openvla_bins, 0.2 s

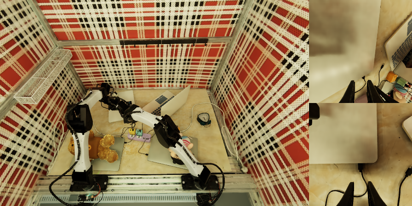R -163 118 968, -9 24 97, 98 -14 13, 23. L -244 38 1005, 58 43 69, 79 -51 -35, 19. Camera 870, -2 -64 -77

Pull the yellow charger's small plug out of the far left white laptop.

128 128 128 128 128 128 66 128 128 128 128 128 128 50
